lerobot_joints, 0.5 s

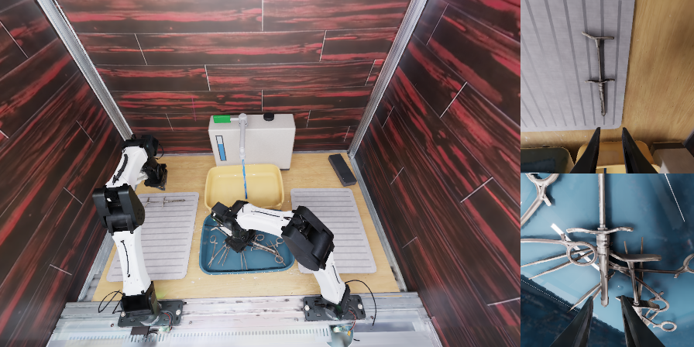R joints 55 117 85 -59 1 7, 215 6 44, 0 -1 -100, 75 -67 1, 34. L joints 5 131 126 -81 1 -86, 456 348 116, 4 -1 -100, 100 2 4, 26. Camera -125 -57 894, 63 -1 -77, -3 -100 0
{"right_j1.pos": 55.1, "right_j2.pos": 116.8, "right_j3.pos": 85.5, "right_j4.pos": -58.7, "right_j5.pos": 0.6, "right_j6.pos": 7.0, "right_grip.pos": 36, "left_j1.pos": 5.0, "left_j2.pos": 131.5, "left_j3.pos": 125.6, "left_j4.pos": -81.2, "left_j5.pos": 1.1, "left_j6.pos": -85.6, "left_grip.pos": 28}

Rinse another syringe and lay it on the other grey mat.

{"right_j1.pos": 55.3, "right_j2.pos": 117.5, "right_j3.pos": 83.2, "right_j4.pos": -56.4, "right_j5.pos": 0.2, "right_j6.pos": 7.2, "right_grip.pos": 36, "left_j1.pos": 5.0, "left_j2.pos": 130.8, "left_j3.pos": 125.9, "left_j4.pos": -83.2, "left_j5.pos": 0.8, "left_j6.pos": -85.6, "left_grip.pos": 29}
